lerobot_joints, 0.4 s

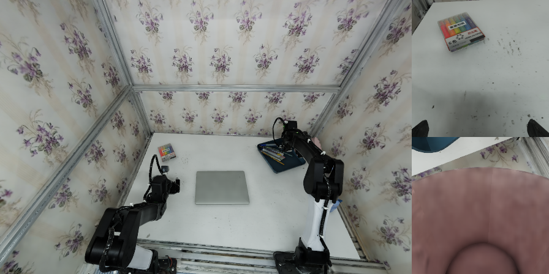R joints -8 127 106 -40 57 -98, 486 -503 166, 18 -86 -48, 91 -4 41, 86. L joints -9 87 25 31 -7 0, 376 270 76, 86 0 -51, -4 -100 -7, 95. Camera -91 62 862, 70 0 -71, -3 -100 -3
{"right_j1.pos": -8.2, "right_j2.pos": 127.1, "right_j3.pos": 106.3, "right_j4.pos": -39.8, "right_j5.pos": 56.7, "right_j6.pos": -97.7, "right_grip.pos": 91, "left_j1.pos": -9.0, "left_j2.pos": 87.4, "left_j3.pos": 25.0, "left_j4.pos": 30.9, "left_j5.pos": -6.7, "left_j6.pos": 0.1, "left_grip.pos": 100}

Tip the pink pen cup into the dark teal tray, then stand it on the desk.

{"right_j1.pos": -6.5, "right_j2.pos": 126.6, "right_j3.pos": 111.4, "right_j4.pos": -48.0, "right_j5.pos": 45.5, "right_j6.pos": -83.3, "right_grip.pos": 84, "left_j1.pos": -9.0, "left_j2.pos": 87.4, "left_j3.pos": 25.0, "left_j4.pos": 30.9, "left_j5.pos": -6.7, "left_j6.pos": 0.1, "left_grip.pos": 100}
